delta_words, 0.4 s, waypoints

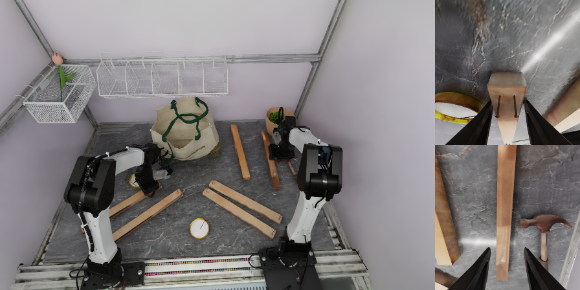R 292 779 569, -2 97 24, 100 1 6, 54. L -295 840 423, -12 99 -10, 62 -1 -79, 48. Camera 855, 1 77 64, 100 -2 0

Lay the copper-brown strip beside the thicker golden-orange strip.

R left 10 down 16 near 3 tipnear 3 cw 2 tipright 1 open 1
